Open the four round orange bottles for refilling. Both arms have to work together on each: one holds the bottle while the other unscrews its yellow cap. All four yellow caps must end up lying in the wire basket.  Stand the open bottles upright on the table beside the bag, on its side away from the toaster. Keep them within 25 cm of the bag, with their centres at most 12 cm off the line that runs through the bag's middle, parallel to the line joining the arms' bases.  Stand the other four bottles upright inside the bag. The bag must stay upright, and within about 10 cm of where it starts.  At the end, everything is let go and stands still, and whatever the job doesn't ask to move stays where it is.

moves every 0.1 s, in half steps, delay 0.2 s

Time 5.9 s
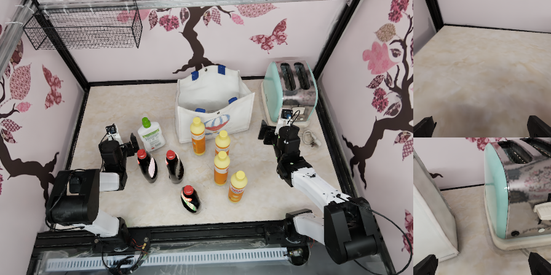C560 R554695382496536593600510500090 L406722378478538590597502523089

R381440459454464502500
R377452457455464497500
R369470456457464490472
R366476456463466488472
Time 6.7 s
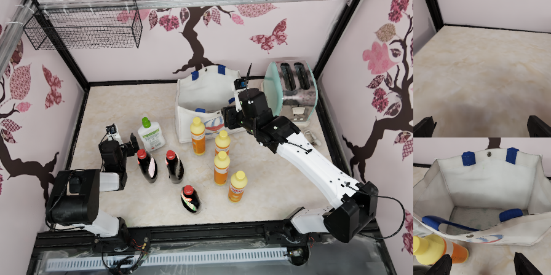C560 R508671375462560570591513539062 L406722378478538590597502523089

R362508474494466479500
R366512478500466480500
R376520486502466483500
R386524491504468485500
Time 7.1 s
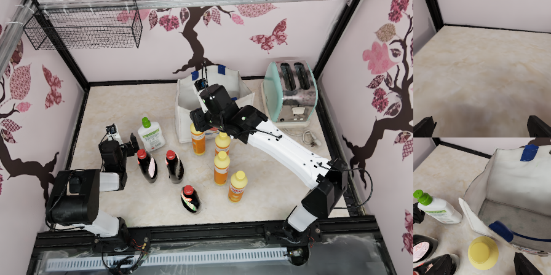C560 R482672371453566559582508556062 L406722378478538590597502523089

R395530497504468489500
R394532500504466492500
R401540505505466494500
R400544510506466498500
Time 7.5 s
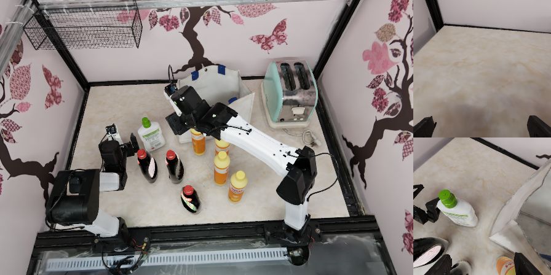C560 R465678371449569552573503568062 L406722378478538590597502523089

R407546513507466500500
R411540515507468502500
R421528515506470505500
R431520512508474507500
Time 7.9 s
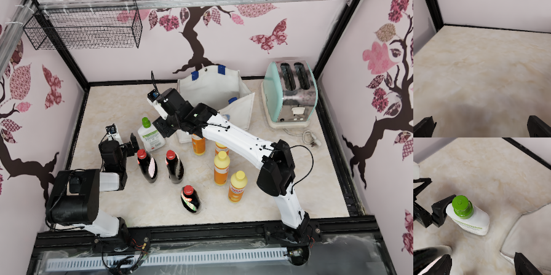C560 R452688375445571544563501578062 L406722378478538590597502523089

R454506505508482507500
R471496502506488505500
R483486500505492506500
R484486499504494505500
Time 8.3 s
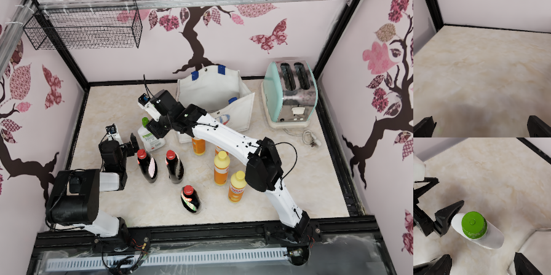C560 R445693376440569540556500583062 L406722378478538590597502523089

R487488500504496505500
R488488501502496503500
R490494500
R493498500
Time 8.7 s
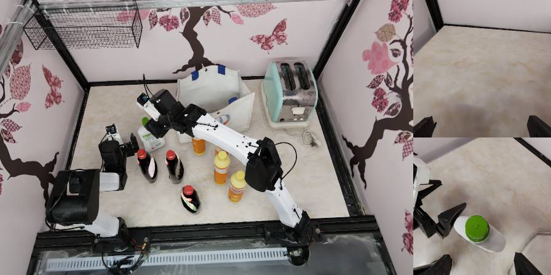C560 R444691376438568540554500584062 L406722378478538590597502523089

R499506498
R500508497
R500504497
R500504497
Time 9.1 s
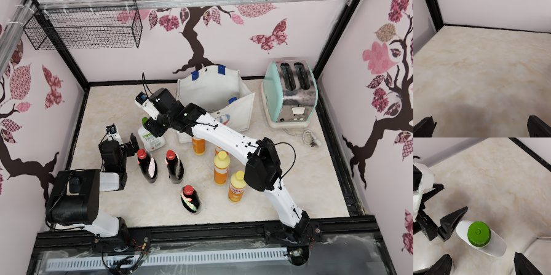C560 R443690376437567539553500585062 L406722378478538590597502523089

R502504499
R502504499
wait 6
R512472476502496503500 L479500496500494500500
R524440452502492506500 L460500493500488500500
R530424420502484509500 L444500489500484500500
R530390397505478514500 L436500488500482500500
R520392384506474515500 L457500490500488500500
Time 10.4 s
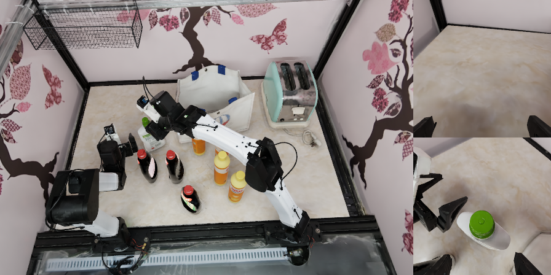C560 R445693372439570536551501586062 L401722378474538589596502528089

R512416380507472512500 L479500496500494500500
R496472395505474506500 L496500498
R481514412504476502500
R475528436504482499500
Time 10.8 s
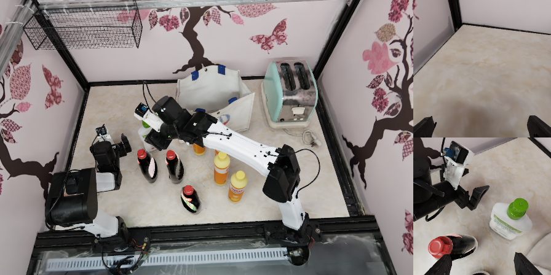C560 R447681353431567528539502592062 L396722377469537587595502533089

R477522452506486501500
R483498478506492505500
R491494494505498506500
R497488502504500505500
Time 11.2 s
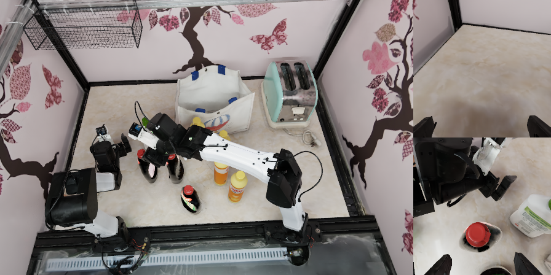C560 R444688343431569521530501595062 L396722377469537587595502533089

R500490503
R500492503
R500492503
R500492503
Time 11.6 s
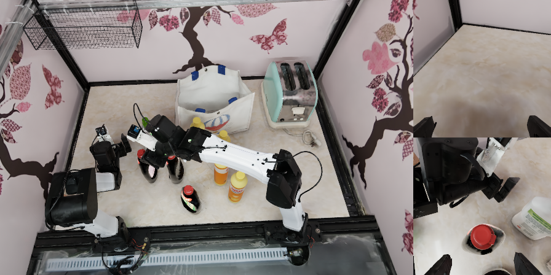C560 R443688343430569521530501596062 L396722377469537587594502533089

R501494502
R501494502
R504492502
R503490500
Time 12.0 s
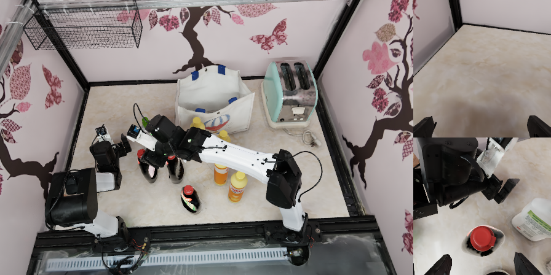C560 R443688343430568521529500596062 L396722377469537587594502533089

R503492500
R503492500
R491508504
R479524506
R469538508
R463554508
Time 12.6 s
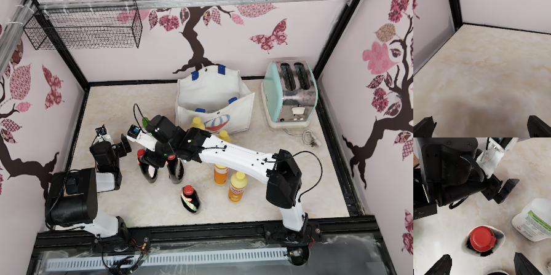C560 R442687344429567522529500596062 L396722376469538587594502533089

R463564508
R466562505
R475542504498500497488
R481526502499500498488
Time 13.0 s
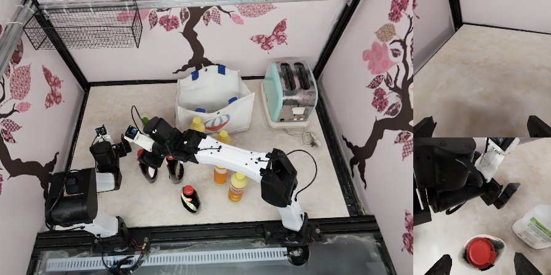C560 R439693345429567522529500596062 L396722376469538587594502533089

R484516499498500501493
R487516500
R487518500
R490520497
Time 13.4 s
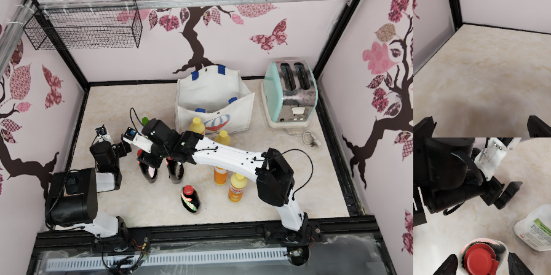C560 R437694346428566522529500596050 L396722376469538587594502533089

R490522497498500497488
R493516498498500497488
R497506500499500498493
R498496501
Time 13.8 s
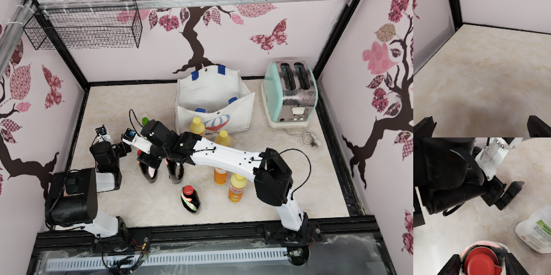C560 R436697345429567521529500596039 L396722376469538587594502533089

R498490501
R498492501
R500494500500502500462
R503502500499502498462
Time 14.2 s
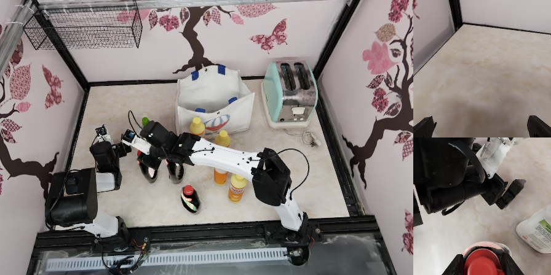C560 R436696346429567522529499596038 L396722376469538587594502533089

R503502500499500498473
R502502499499500498477
R502502499499500498478
R503502500499500498478
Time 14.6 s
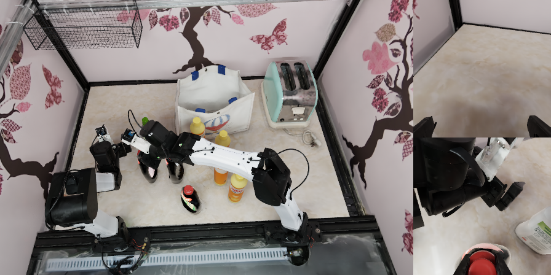C560 R436696346429567522529500596023 L396722376469538587594502533089

R498460501502500506490
R494420502504500512490
R494420502504500512490
R489424506506500515490
R483426508510500520490
R480428510510500523490
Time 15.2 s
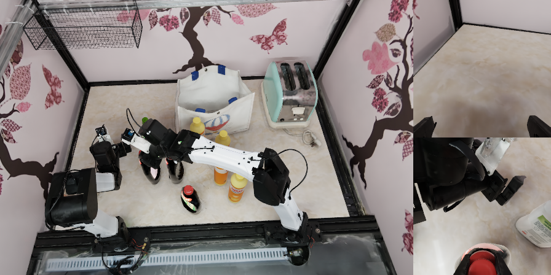C560 R438695345433571520530501595023 L396722376469538587594502533089

R476424511511500524490
R476422511512498526490
R480426507509498518490
R486436505506500511490
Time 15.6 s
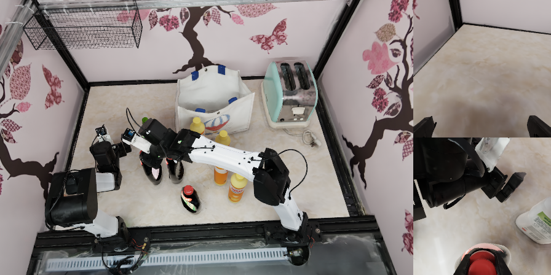C560 R438694345433571521530501595023 L396722376469538587594502533089

R491446504503500508490
R494470502
hold
R500512500
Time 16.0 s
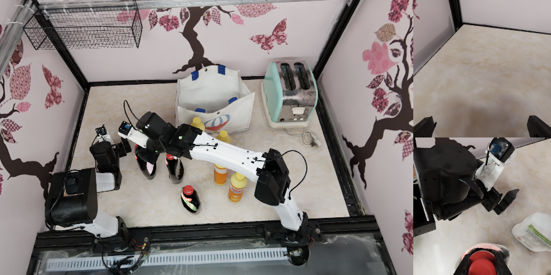C560 R436684346429567522530500595023 L396722376469538587594502533089

R498510501
R494502502
R494498502
R494498502
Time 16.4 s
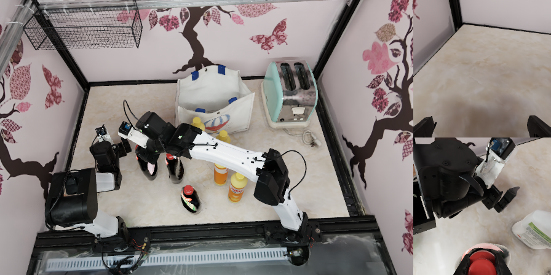C560 R437686345431569522530500595023 L396722376469538587594502533089

R494498502
R494498502
R496498501
hold
hold
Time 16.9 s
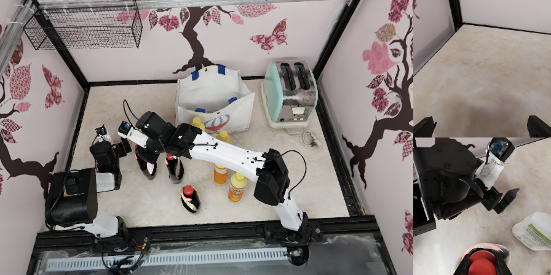C560 R436686346430568522530500595023 L396722376469538587594502533089

R500506500
R502506499
R502504499
hold
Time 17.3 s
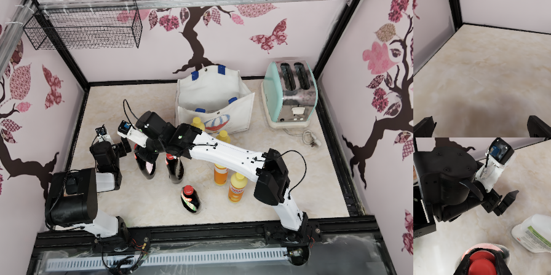C560 R436686346430567522530500595023 L396722376469538587594502533089

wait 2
R502478499
R502454499
R507418502
R515386506502502503490
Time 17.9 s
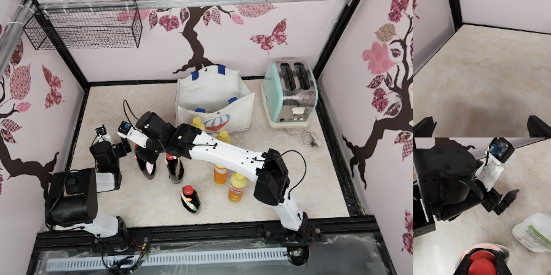C560 R436686346430568522530500595023 L396722376469538587594502533089

R553350510503508510490
R589336515502514513490
R616348528502520513490
R633340540503524518490
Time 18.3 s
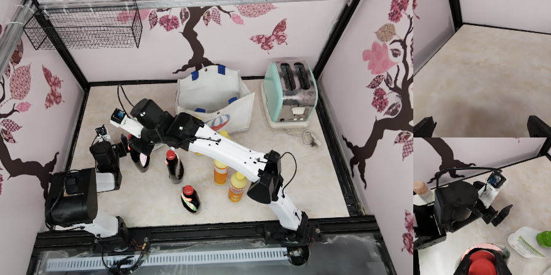C560 R436667347426563524531500595023 L396722376469538587594502533089

R642330548510524523490
R639324548513524528490
R636336550518520527490
R633352550519518526490
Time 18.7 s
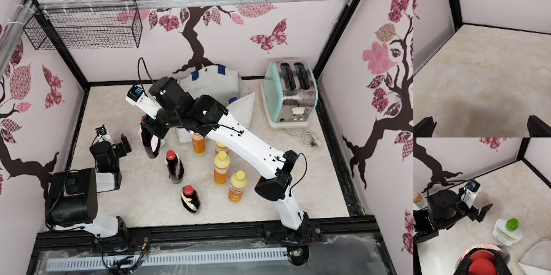C560 R453650356426558535543501590023 L396722376469538587594502533089

R626384568522514519490
R620410580525510514490
R613436590525508506490
R605454593524508502490
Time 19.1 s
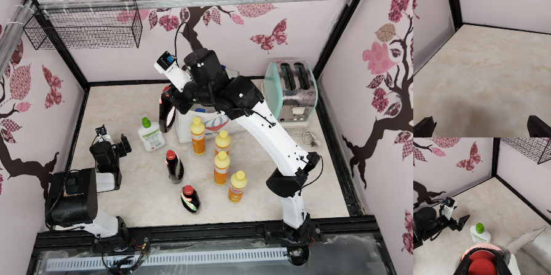C560 R471636370427549547554500584023 L396722376469538587594502533089

R584480592525500496490
R563502590522494493490
R528542584514482489490
R501580584505476486490
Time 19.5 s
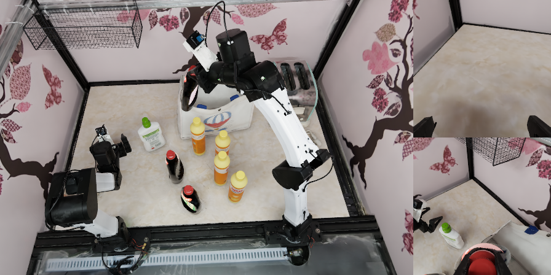C560 R487635387431547555560493580023 L396722376469538587594502533089

R477614570495470486490
R465622554490468487490
R461614532490466493490
R454610519490466497490
